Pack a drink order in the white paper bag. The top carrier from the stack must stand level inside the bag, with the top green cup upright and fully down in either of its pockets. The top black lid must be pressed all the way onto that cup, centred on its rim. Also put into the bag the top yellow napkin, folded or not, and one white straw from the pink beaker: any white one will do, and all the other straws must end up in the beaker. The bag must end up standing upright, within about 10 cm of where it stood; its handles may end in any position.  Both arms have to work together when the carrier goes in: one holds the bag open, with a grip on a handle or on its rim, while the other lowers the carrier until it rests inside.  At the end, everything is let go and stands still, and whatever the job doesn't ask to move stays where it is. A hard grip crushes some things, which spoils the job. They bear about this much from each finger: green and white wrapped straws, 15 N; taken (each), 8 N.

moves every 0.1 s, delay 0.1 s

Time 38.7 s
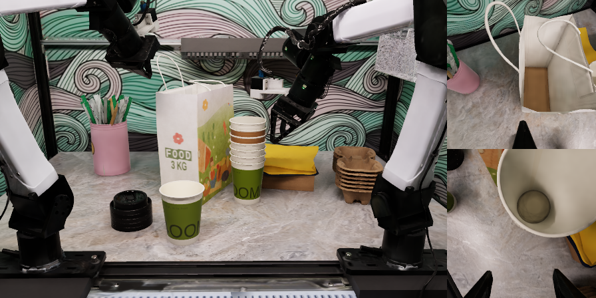C517 R532560461462590522546498589063 L461527473527567569593500463000

R526498508497489500495 L530494505499502500500
R532497514497490500495 L538495506498504500500
R525497510497492501495 L529497506499503500500
R523498508497491502495 L515496505
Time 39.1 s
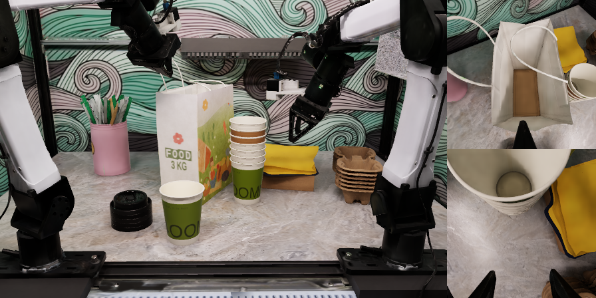C517 R544562467464592518541498591056 L474526475532570564590500456000

R525499509497490502495 L502495502
R531499513497491502495 L498493502
R524498510497492502500 L499492501
R523499508497491502500 L499493501
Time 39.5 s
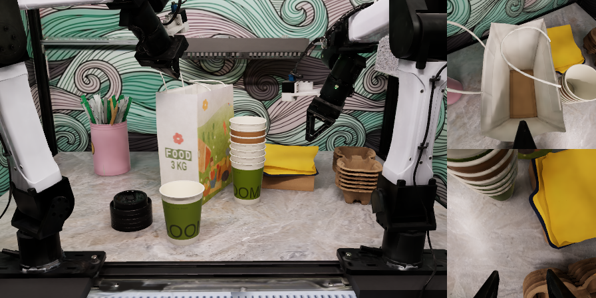C517 R554563474466593516538498593050 L475527475531570564590500456000

R525500508497491502500 L499493501
R531502512497492502500 L499494501
R524502508497493502500 L500496500
R523502508496493502500
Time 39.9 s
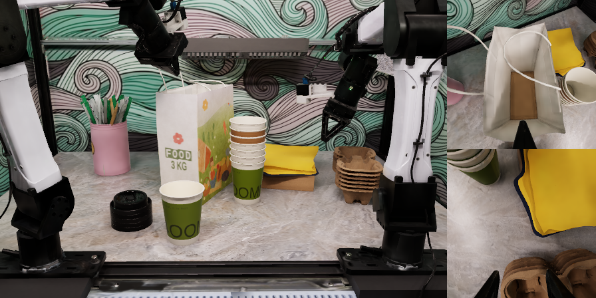C517 R565566480467593514533498594050 L474525476531569566591500458000

R525502509496492502500
R530503512496493502500
R526503507496494502500
R521502503496494502500
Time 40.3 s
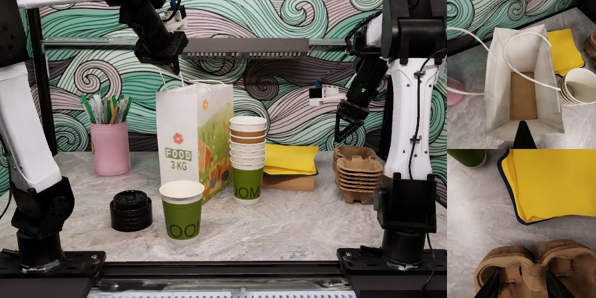C517 R574568486468594512529498596050 L474525476531569566591500458000

R516500501496494502500
R516500502496495502500
R515501500495497502500
R512501497495497502500
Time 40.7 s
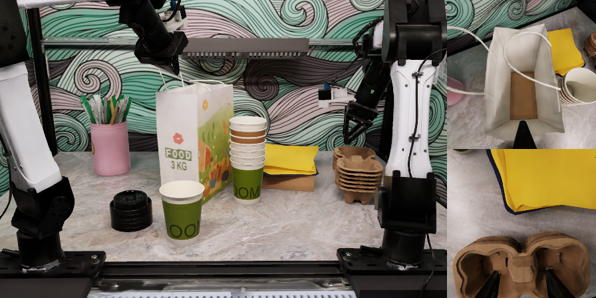C517 R580569490468594511525497597050 L474525476531569565591500458000

R509500495495498502500
R508499494495498502500
R508499495495498502500
R508499495495498502500
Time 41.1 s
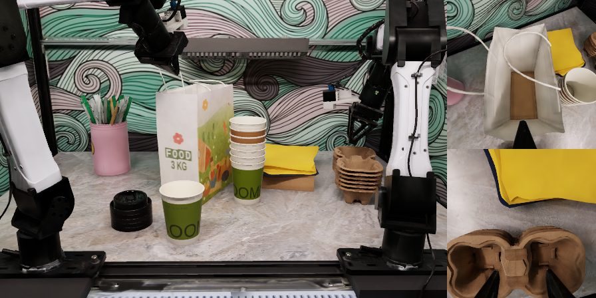C517 R582570492469595510523498597050 L474525476531569565591500458000

R507500495495499502500
R505500493495499503500
R503499492495499503500
R501498491495500503500
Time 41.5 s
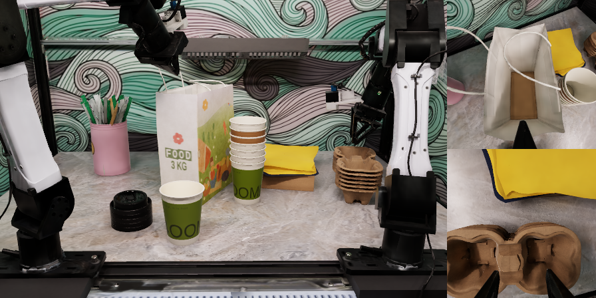C517 R585570493470595509522498598050 L474525476531569565591500458000

R500498490496500503500
R499498490496500503500
R499497490496500503500
R499498491496500503500
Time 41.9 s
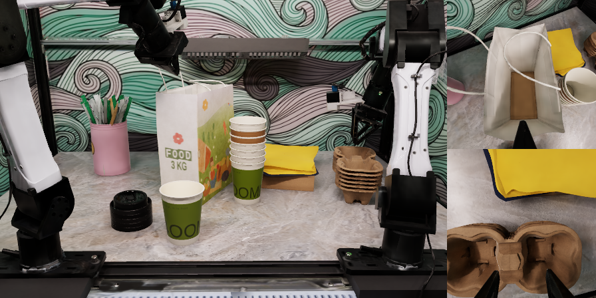C517 R585570492470595508522499598050 L474525476531569565591500458000

R498498494497500503500
R498498497498500502500
R497499499
R497500500
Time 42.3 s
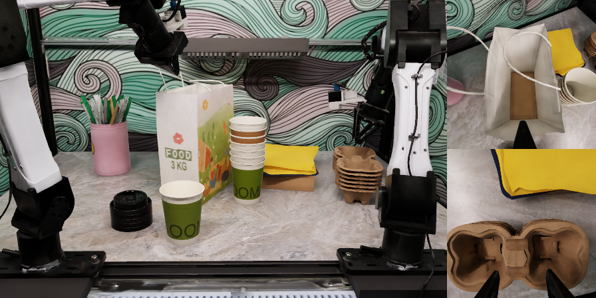C517 R585570490469595505522502598050 L474525476531569565591500458000

R498500501
R498500501
hold
hold
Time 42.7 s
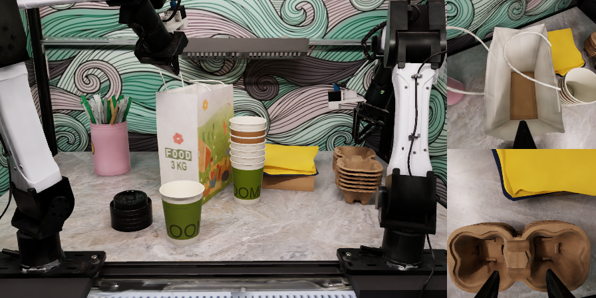C517 R585570490468595505522503598050 L474525476531569565591500458000

hold
R501512499 L503511511501500500509
R502523496 L506521521502500499500
R502531494500499500500 L509529528503500498500
R503529497 L509533530503501498500
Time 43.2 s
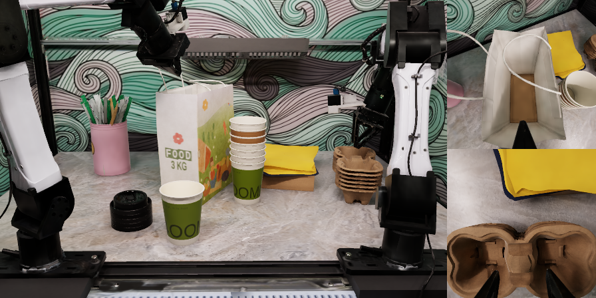C517 R585574489467594503522505597050 L475527478531568566591500458000

R504521502504499499500 L508526529505501498500
R504517504505500499500 L508517527506501497500
R504515503504500499500 L507512523506502497500
R503513503503500499500 L506512520505502497500
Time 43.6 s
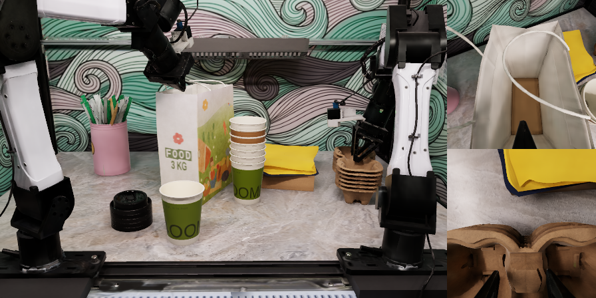C517 R585582488467594502521505598050 L477536487531566569591500459000

R503509503503500499500 L504511515503502498500
R503506502 L504510512
R502505500 L504508511
R502503499 L504508511
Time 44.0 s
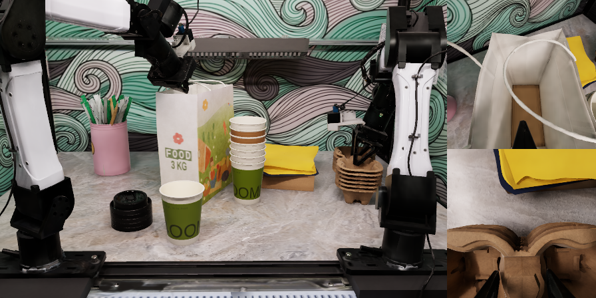C517 R585583489467594504521503598050 L478538490532564570591500458000

R502503498 L503508511
R501503498 L504505512502501500500
R501502498 L503501511
L503498509
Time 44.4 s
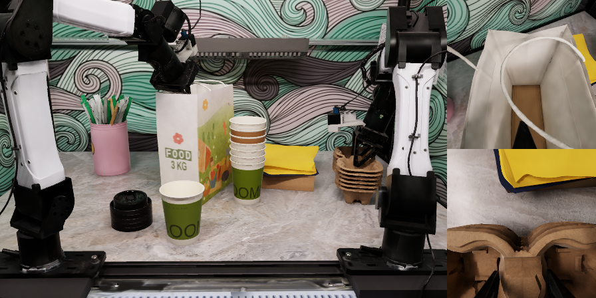C517 R585584488467594504521503598050 L479541492532565569591500458000

L502497507
L501497506
L501497505
L501498505
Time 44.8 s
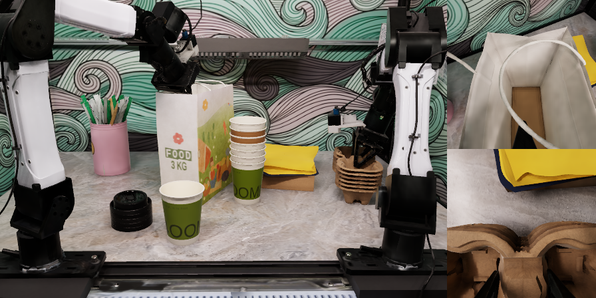C517 R585585488467594505521503598050 L480541493532564570591500458000

L501498505
L500498504
L500498502
R500498500
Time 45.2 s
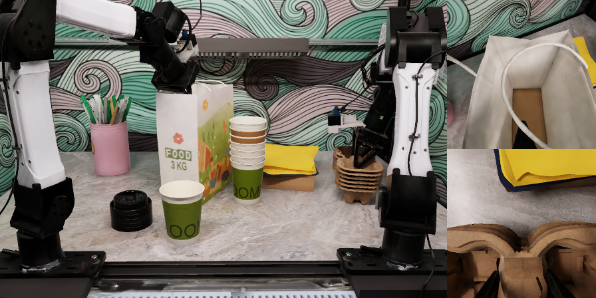C517 R585585488467594504521503598050 L480540494532563570591500458000

hold
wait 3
R500498500501500500495
R500499500500500500495
R500499500500500500495
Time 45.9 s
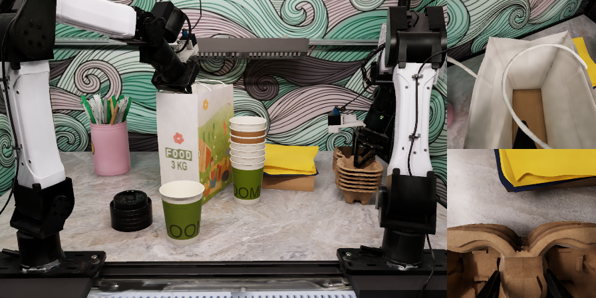C517 R585584488467594505521502598045 L480540494533563570590500457000

R500500501500500500495
R501500501500500500495
R501500501500500500495
R500500501500500500495
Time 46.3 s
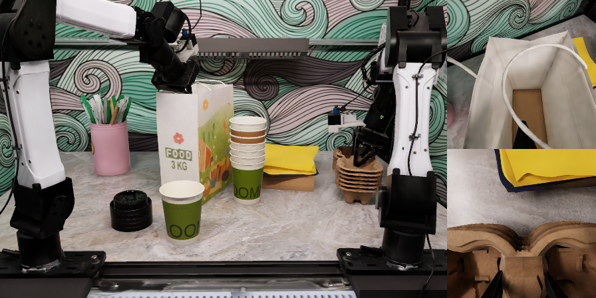C517 R585584488467594505521502598040 L480540494533563570590500457000

R500500501500500500495
hold
hold
hold
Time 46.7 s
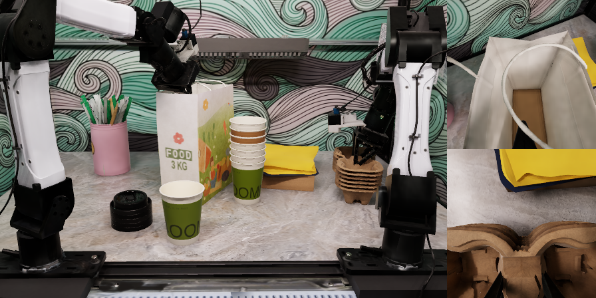C517 R585584488467594505521502598036 L480540494533563570590500457000

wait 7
R500486499
R500471500
R500452499
R499442496
R497458490497500501500
